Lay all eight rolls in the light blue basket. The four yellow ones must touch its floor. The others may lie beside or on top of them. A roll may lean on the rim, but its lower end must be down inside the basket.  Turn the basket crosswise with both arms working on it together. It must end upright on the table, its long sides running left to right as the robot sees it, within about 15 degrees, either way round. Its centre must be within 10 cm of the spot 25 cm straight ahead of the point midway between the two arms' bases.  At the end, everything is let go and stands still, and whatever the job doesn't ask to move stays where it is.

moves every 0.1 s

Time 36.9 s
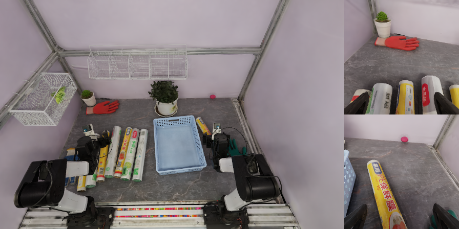C550 R565696379514541590599490489093 L399690378481532593597493522093

R499496501492497500460 L502498494492501499460
R497493502485494500460 L504495488484502498460
R495487504479491499476 L505490484478503497469
R495486503476489499500 L506489484475503496489
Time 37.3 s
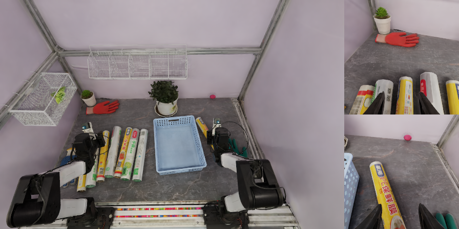C550 R564690382510550586599490494052 L400685376482541589597495522046

R494497496471488499500 L508502478469504496495
R494506490467488499500 L508514471465504495500
R493507487466487499500 L509515468464504495500
R493507486466487499500 L509509467465504495500
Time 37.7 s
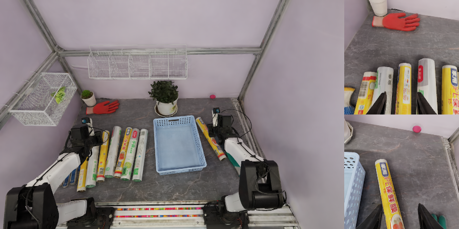C550 R563685385503568573599489506051 L401685371486565575598497520044

R493508485466487499500 L509503468467504495500
R493507483466487499500 L509502468467504495500
R493505483467487499500 L510505467467504495500
R494504482470488499500 L509505468470504496500
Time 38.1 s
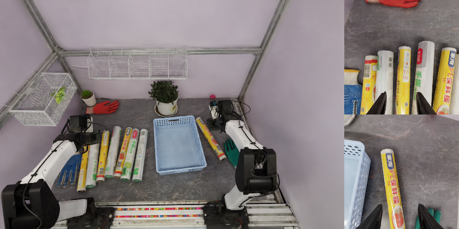C550 R562683387497585552598491520051 L403683366490583555598499519044

R495504480474490500500 L508504470475504497500
R496505479477492500500 L507502474479504497500
R497503481480493501500 L507500478481503497500
R497501485482493501500 L507498482483503497500
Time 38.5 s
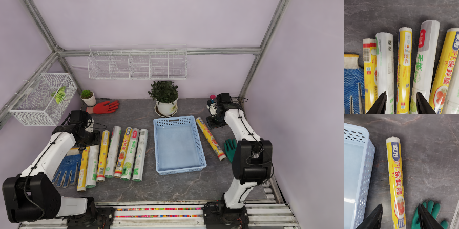C550 R561682385495593536596495527051 L404683361493592537598500518044

R497499487483493501500 L507496483484503497500
R497499488485494501500 L507496484487503498500
R497501487487495501500 L506497486490503498500
R498502486489496501500 L505498489492503498500
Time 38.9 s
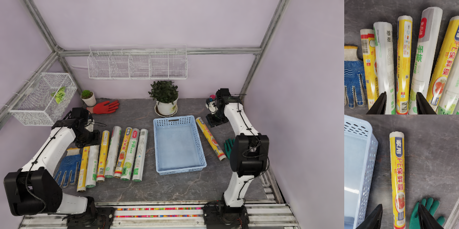C550 R561681385494596526595497532051 L405683358495596528599501517044

R498502488491497501500 L504498492494503499500
R498501490494498501500 L504497495496502499500
R498501492495498501500 L503497496497502499500
R498501493496498501500 L503497498498502499500
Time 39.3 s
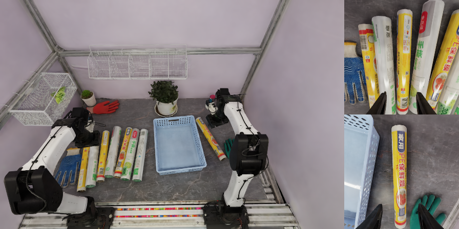C550 R560682383494597521594499533051 L405683356495597524599501516044

R498501495497498501500 L503497499
R499500498 L502499499
L502500499
hold
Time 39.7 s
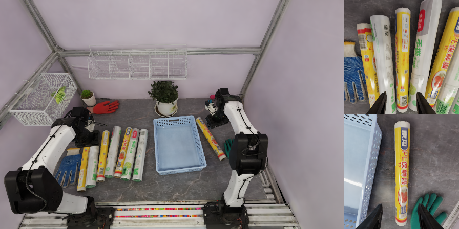C550 R560682382493598519594500535051 L406682356496597523599500515044

hold
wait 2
R501515500 L500514501
R502529499 L501529502
R503543498 L501543502
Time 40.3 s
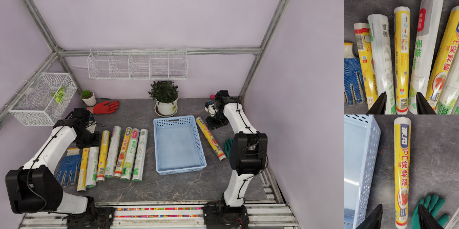C550 R560687381493598518594501534051 L406686356497597523599500514044

R503547499 L501550501
R502545505503500500500 L500548505
R501544508504500500500 L500546507504499501500
R500543508504500500500 L500542508504499501500
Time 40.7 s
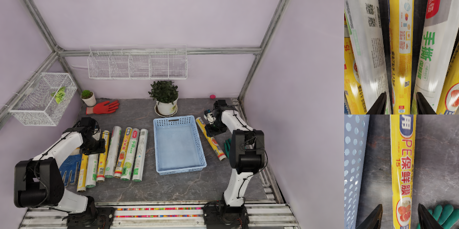C550 R561701380493598516594501534051 L407702355497598520599500514044

R500541507504500500500 L499540508504499501500
R500533507504500500500 L498532508504499501500
R500526506504500500500 L497527506504499501500
R500519505504500500500 L497519505504499501500
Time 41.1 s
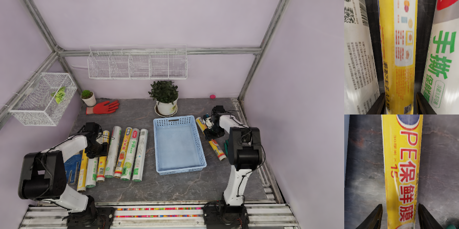C550 R561711380493598517594501534051 L407712356497598521599500513044

R500515503503500500500 L497516503503499501500
R500514502 L498514501
R500514500 L498515498
R500512498501500500460 L498512496500499500460
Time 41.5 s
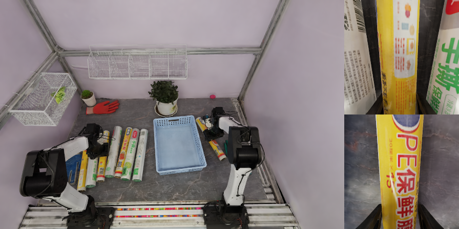C550 R561714382493598519594500534044 L407714357497597524599500513041

R500509497500500500460 L499510495500499500460
R500506497500500500463 L499508495500499500463
R500506497500500500462 L499508495500499500462
R500506498500500500462 L499508495500499500462
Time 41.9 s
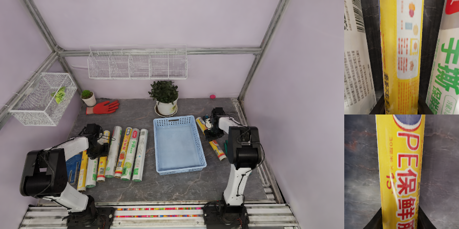C550 R561714382493598519594500534039 L407714357497597524599500514038

R500482497 L499484495
R500458497 L499460495
R497435497 L515443497
R493414499 L530434502502500500490
R494428499504500500490 L527457498
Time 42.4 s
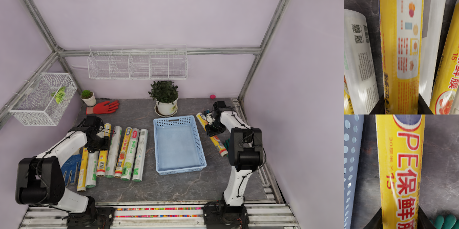C550 R561700383492598520594500534039 L414698361499596527600498509038

R495449492 L522476490496498501490
R495472486 L513487487494496501490
R494480487496501500490 L513485492496496502490
R494477494 L513484499499497502490
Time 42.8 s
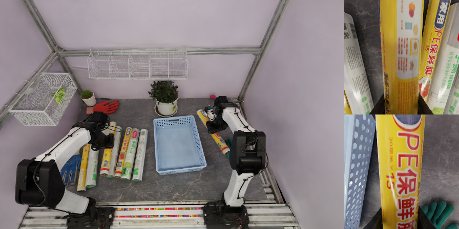C550 R561693381492598518594501535039 L421692359501597524600498508038

R495475499 L509488499500496502490
R495478499 L505492498499496503490
R496479499 L503494498499496503490
R496481499 L500494500500496503490
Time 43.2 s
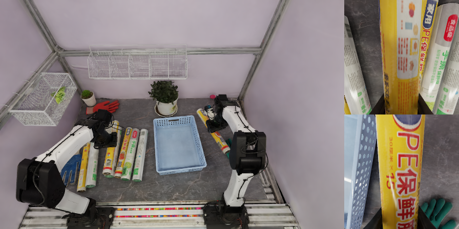C550 R560691381492598517594502534039 L425689358500597523600498508038

R496482500 L499494501501496503490
R496483500503501499490 L500494501501497503490
R496484500503501499490 L501494502501497502490
R497484501503501499490 L501494502501497502490
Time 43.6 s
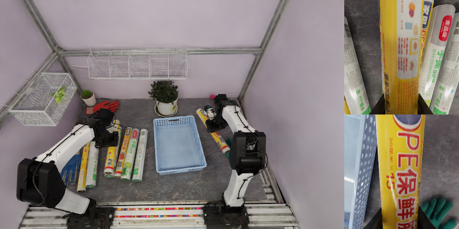C550 R559690380492598516594502535039 L427688358500597523600498508038

R498484501503501499490 L498496502501497502490
R500487501503501499490 L497497501501497503490
R501491500 L496498501501497503490
R501497499 L496498502501497503490
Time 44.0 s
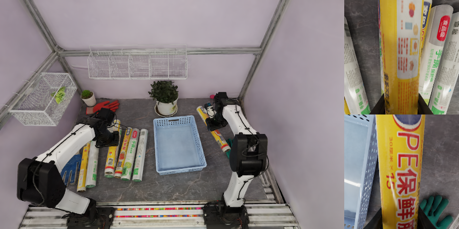C550 R559686381493598519594500534039 L428687358500597523600498508038

L495498502501497502490
R500502500 L495498502501498502490
R500502500 L495498502
R500502501 L496499502
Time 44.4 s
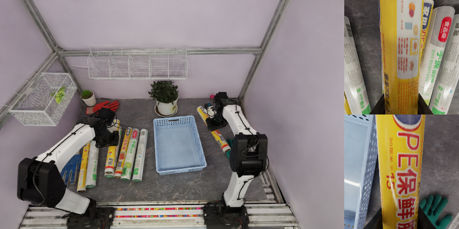C550 R559686381493598519594500534039 L427687359499597523600499509038

R499502500 L497499501
R500502500
R500502500
hold
hold
R500502500
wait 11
R487502495502505499490
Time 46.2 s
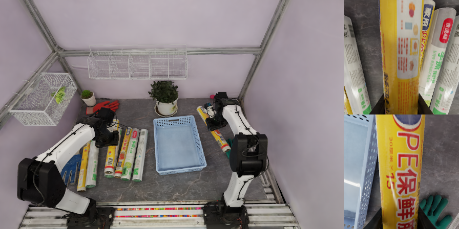C550 R559687381493598520594500533039 L427687359498597523600500510038

R473502490504511497490
R462499486506515496490
R459490489510519495490
R464486494513522494490
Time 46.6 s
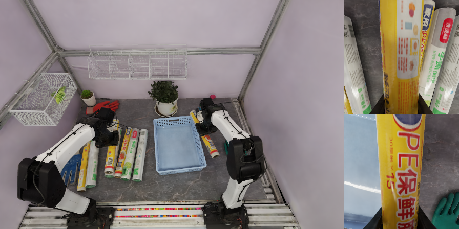C550 R545689374499598521596496526039 L427687359498597523600500510038

R468488496514523493490
R469492497513519492490
R469494498513515491490
R477503497512512491490
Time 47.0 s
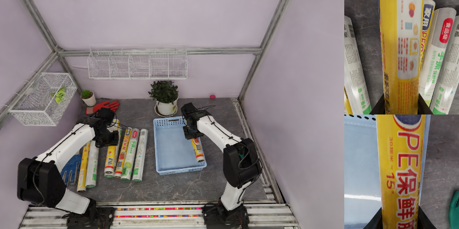C550 R531689371509595530598487515039 L427687359498597523600500510038

R486515496510510492490
R501529497504508493490
R509536501499507495490
R510539507496505496490
